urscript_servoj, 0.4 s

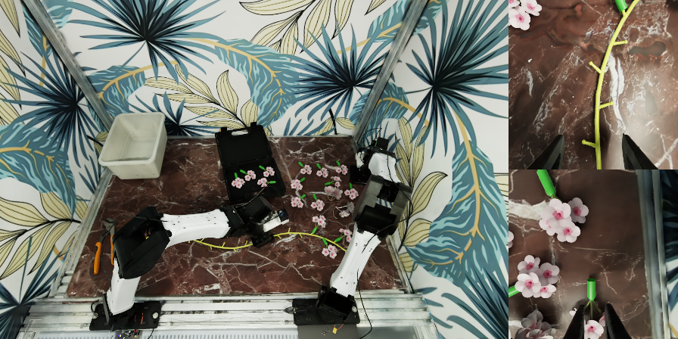R joints -26 127 103 -49 -5 -16, 454 -507 49, 28 -5 -96, -16 -99 0, 20. L joints -60 119 81 -19 6 11, 244 -142 39, 17 -52 -84, -95 -31 0, 55. Camera -99 -74 880, 60 -2 -80, -2 -100 1
servoj([-0.4571, 2.2100, 1.7989, -0.8613, -0.0900, -0.2739]) # right
rq_move(201) # right
servoj([-1.0396, 2.0776, 1.4122, -0.3350, 0.1072, 0.1883]) # left
rq_move(107) # left

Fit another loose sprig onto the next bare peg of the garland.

servoj([-0.4491, 2.2250, 1.7770, -0.8236, -0.0856, -0.2590]) # right
rq_move(183) # right
servoj([-1.0360, 2.1114, 1.4548, -0.3496, 0.1337, 0.2324]) # left
rq_move(104) # left
